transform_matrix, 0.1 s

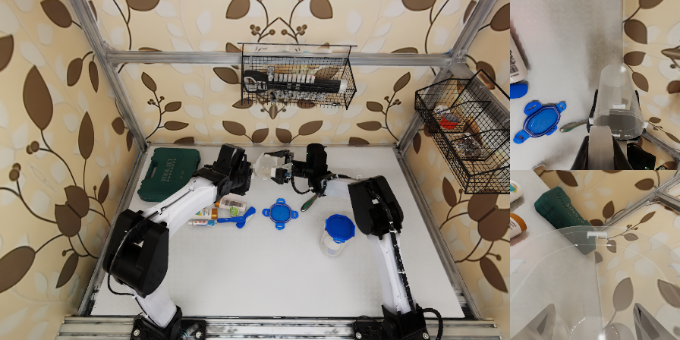R 524 28 129, 28 95 -12, 59 -8 80, 71. L 426 95 185, 64 -33 -69, 68 -17 71, 17. Camera -134 67 885, 64 1 -77, 1 -100 0
right matrix: -0.755 0.592 0.283 0.524 0.296 -0.078 0.952 0.028 0.586 0.802 -0.116 0.129; gripper: 0.071
left matrix: 0.352 0.681 0.642 0.426 0.928 -0.166 -0.332 0.095 -0.119 0.713 -0.691 0.185; gripper: 0.017

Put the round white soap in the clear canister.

right matrix: -0.755 0.591 0.283 0.524 0.296 -0.078 0.952 0.028 0.585 0.803 -0.116 0.129; gripper: 0.061
left matrix: 0.368 0.605 0.706 0.441 0.912 -0.085 -0.402 0.060 -0.183 0.792 -0.583 0.198; gripper: 0.013
